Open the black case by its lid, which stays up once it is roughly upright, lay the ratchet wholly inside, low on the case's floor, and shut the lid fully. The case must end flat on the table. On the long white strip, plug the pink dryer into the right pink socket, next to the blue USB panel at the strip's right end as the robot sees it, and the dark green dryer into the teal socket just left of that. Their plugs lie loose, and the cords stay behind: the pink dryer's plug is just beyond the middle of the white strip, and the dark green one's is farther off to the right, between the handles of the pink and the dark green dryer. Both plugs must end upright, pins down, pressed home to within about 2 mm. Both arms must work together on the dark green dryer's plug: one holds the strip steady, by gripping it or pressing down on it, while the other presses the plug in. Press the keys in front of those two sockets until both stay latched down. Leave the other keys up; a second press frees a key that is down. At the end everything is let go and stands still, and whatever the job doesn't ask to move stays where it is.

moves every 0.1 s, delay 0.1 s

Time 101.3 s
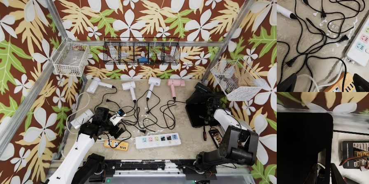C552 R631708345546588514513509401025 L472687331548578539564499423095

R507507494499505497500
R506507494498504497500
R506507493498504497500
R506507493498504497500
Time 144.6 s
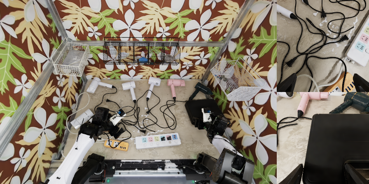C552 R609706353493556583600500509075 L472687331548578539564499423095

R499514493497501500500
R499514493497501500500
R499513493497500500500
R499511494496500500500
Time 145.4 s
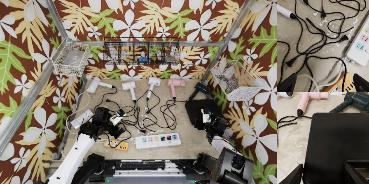C552 R609708352493555583600500508075 L472687331548578539564499423095

R499504497498500502512
R500496501
R500496501
R499496502
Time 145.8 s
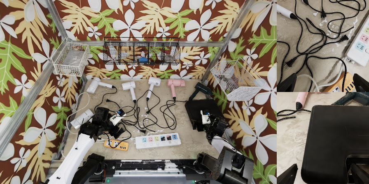C552 R609711351494559581600498509095 L472687331548578539564499423095

R499496502
R499496502
R499490497
R500483492
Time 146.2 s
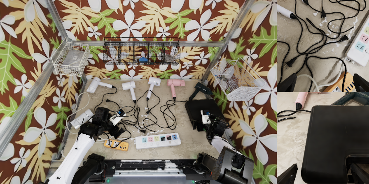C552 R609711350493559581600500508095 L472687331548578539564499423096

R501474486
R501466484
R499456479501497499500
R497451473500496499500
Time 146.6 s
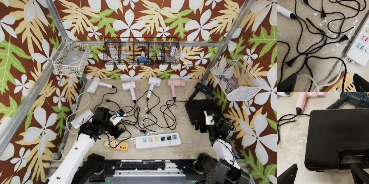C552 R611703346496558582600501504095 L472687331548578539564499423096

R494467479499495500500
R490486487498494501500
R488503495497494502500
R492503499498495501500
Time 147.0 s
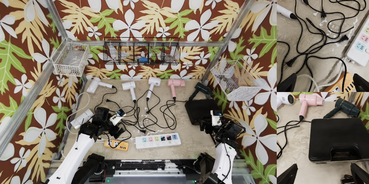C552 R611692340497557582600500503095 L472687331548578539564499423096

R496499502500495498500
R497496503501495498500
R498495504502496497500
R499493504503498497500
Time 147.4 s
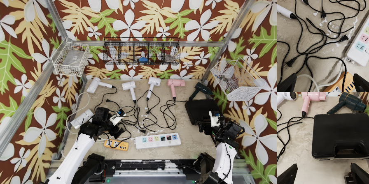C552 R610694339494559580600502506095 L472687331548578539564499423096

R501493504503499498500
R502493503503500498500
R503494502
R503496501
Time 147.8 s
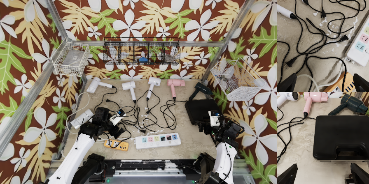C552 R609693339493558581600501508095 L472687331548578539564499423096

R502498501
hold
hold
hold
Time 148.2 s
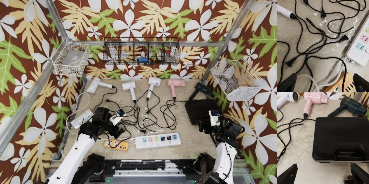C552 R610692340493557582600500508095 L472687331548578539564499423096

hold
R488503508495497499484
R476506517491494497484
R469508524488493496491
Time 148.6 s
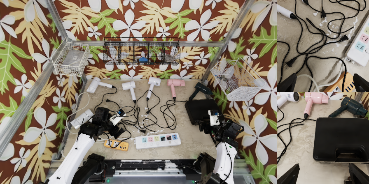C552 R607691341491558581599499512084 L472687331548578539564499423096

R485510516489500497500
R490511516489503496483
R487511518488502495483
R476509524488497494491
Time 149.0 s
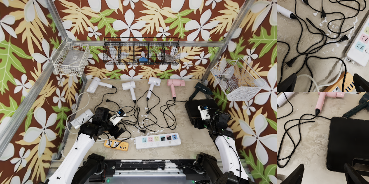C552 R597694348484568572597499523067 L472687331548578539564499423096

R487506517491500495500
R489512516490501495484
R485514516489500494484
R476516521488497494491
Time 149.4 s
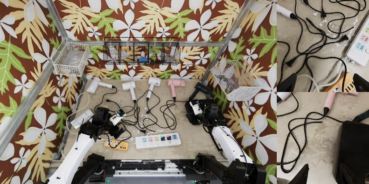C552 R590696354482574565596497529056 L472687331548578539564499423096

R475522520487497494491
R478525518487498494491
R486522513489500495495
R487523512490500495491
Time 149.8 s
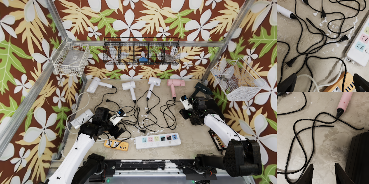C552 R578701363480582553592497539039 L472687331548578539564499423096

R488524510490499495491
R486525509490498495495
R492520504492499496500
R495517501493500496491
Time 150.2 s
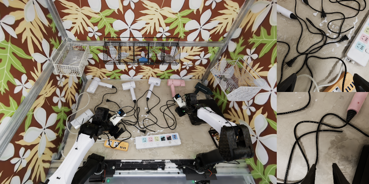C552 R572706368480586546590497543031 L472687331548578539564499423096

R496515501494500496491
R494517502493500496495
R495518500493500496500
R497517499493501496500
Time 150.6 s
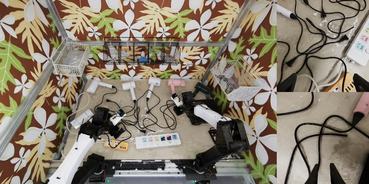C552 R569709370480588543589497546022 L472687331548578539564499423096

R498515498493501496500
R498514498493501496500
R498515497493500496500
R499515496494500497500
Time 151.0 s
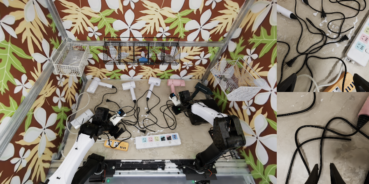C552 R567710372481589541588498547022 L472687331548578539564499423096

R501514494494501497500
R503512493495501497500
R503510493495501497500
R503510493495501497500
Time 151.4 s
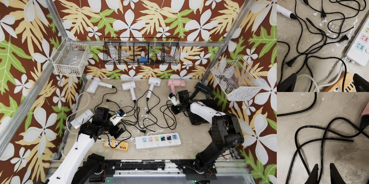C552 R567712373481590540588498547022 L472687331548578539564499423096

R503510493495501497500
R502510494496501497500
R502507495497501498500
R502503497
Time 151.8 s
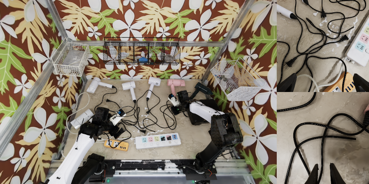C552 R567714372483591537588498547022 L472687331548578539564499423096

R502502498
R501501499
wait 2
R499508499498500500500
R499513498496500499500
R498517498495499499500
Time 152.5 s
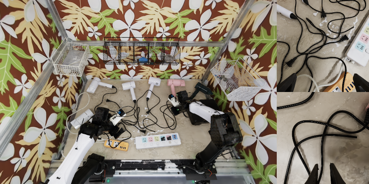C552 R567715371484592535588498547022 L472687331548578539564499423096

R498514499496499499500
R497509500
R497506502499499500500
R497505503
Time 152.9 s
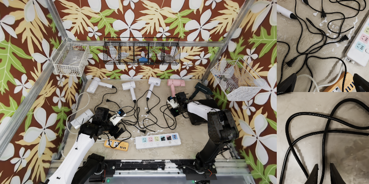C552 R567720370485594530588499547022 L472687331548578539564499423096

R498506503499499500500
R497506504499499500500
R497503505
R497501504
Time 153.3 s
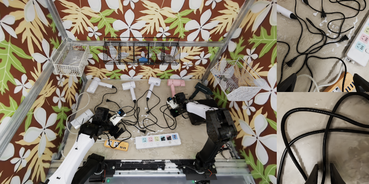C552 R567723369486595527588500547022 L472687331548578539564499423096

R498501502
R498501502
R498501502
R498501502
R498501502
R498501502
hold
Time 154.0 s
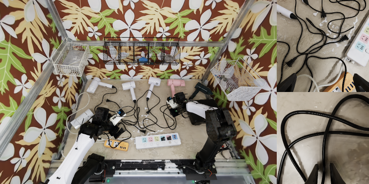C552 R567723370485595528588500547022 L472687331548578539564499423096

hold
R499501500500500500495
R499501499500500500495
R500501499499500500492
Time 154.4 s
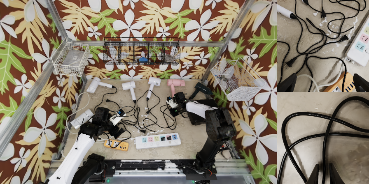C552 R567723371485595528588500547019 L472687331548578539564499423096

R501501499499500500492
R502501499499500500493
R502501499499500499495
R502501499499501499495
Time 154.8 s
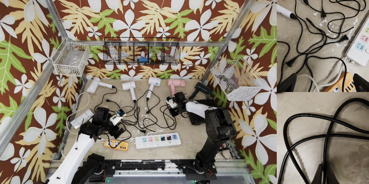C552 R566723371484595528588500548008 L472687331548578539564499423096

R502501498499500499495
R502501498499500499495
R502501498499500500495
R502501498499500500506
R501501498
R500501498
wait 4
R502500502500502500500
R504500504500504500500
R506499506500506500500
